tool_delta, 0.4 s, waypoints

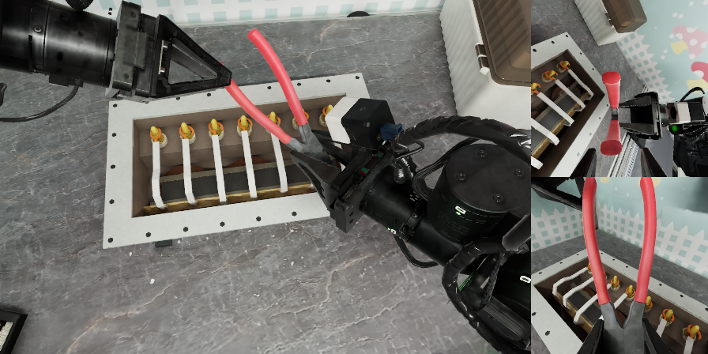R 56 351 201, -71 22 67, 67 -7 74, 32. L -52 267 232, 88 46 11, 45 -74 -50, 38. Camera 565, 1 91 42, 100 -1 0

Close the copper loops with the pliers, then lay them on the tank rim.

R500500500500500500468 L500495517502501499499
